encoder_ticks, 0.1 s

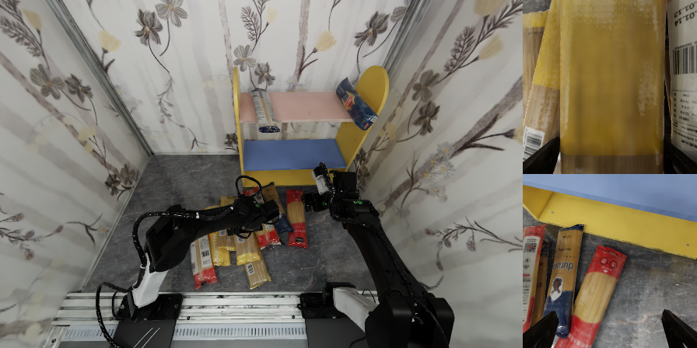R joints -2 68 53 -32 -13 -14, 336 -275 190, 65 21 -73, 30 -95 0, 94. L joints -56 124 94 -65 -23 -71, 277 14 49, 30 29 -91, 26 -94 -21, 92. Camera -58 -61 800, 64 -1 -77, -1 -100 1
2025,2822,2651,1679,1902,1890,94,1406,3464,3123,1313,1786,1236,92

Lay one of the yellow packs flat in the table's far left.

2025,2822,2651,1679,1902,1890,95,1406,3461,3121,1322,1793,1237,81
